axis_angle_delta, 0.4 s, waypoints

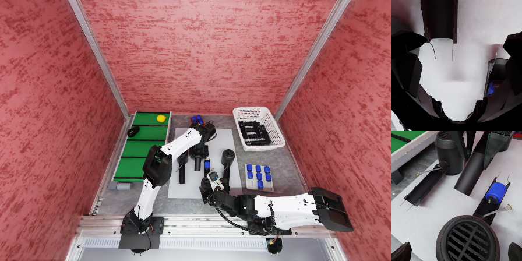R 163 -15 118, 73 45 -52, 52 -85 -2, 89. L 316 39 102, -2 1 -100, -2 -100 -1, 34. Camera -119 57 893, 63 0 -78, 0 -100 1

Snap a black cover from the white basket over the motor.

right position: 0.4 -0.6 0.1; rotation: -0.43 -0.63 -0.65 2.4; gripper: 9.0
left gripper: 0.0
